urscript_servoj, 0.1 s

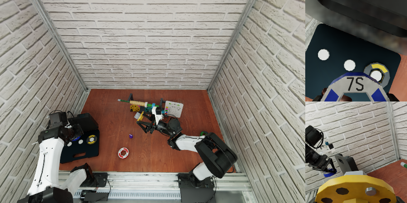R joints 37 87 29 71 -33 23, 265 5 265, 34 92 19, 92 -28 -28, 76. L joints 21 54 50 -58 -7 -13, 207 402 178, 39 28 -88, 58 -81 0, 66. Camera -112 -58 881, 63 0 -78, 1 -100 0
servoj([0.6458, 1.5141, 0.5015, 1.2444, -0.5698, 0.4080]) # right
rq_move(47) # right
servoj([0.3721, 0.9506, 0.8803, -1.0089, -0.1178, -0.2276]) # left
rq_move(74) # left

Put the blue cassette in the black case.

rq_move(66) # right
servoj([0.4567, 0.9867, 0.8195, -0.9170, -0.1889, -0.3798]) # left
rq_move(93) # left
